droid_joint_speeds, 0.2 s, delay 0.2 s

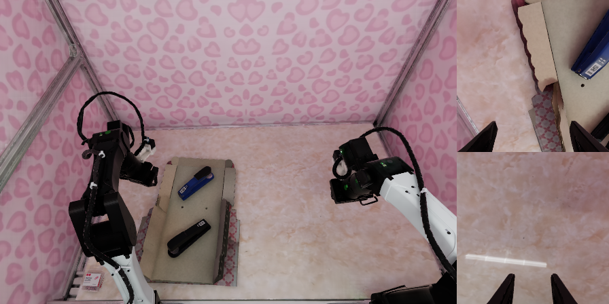R joints 12 81 70 -60 3 6, 307 -247 165, 33 2 -94, 9 -100 1, 35. L joints 12 113 105 -73 8 33, 408 370 146, 16 -10 -98, -35 -94 3, 74. Camera -100 65 897, 63 2 -78, -3 -100 -5

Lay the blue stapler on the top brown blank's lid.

[0.00, 0.00, 0.00, 0.00, 0.00, 0.00, 0.59, 0.00, 0.00, 0.00, 0.00, 0.00, 0.00, 0.16]
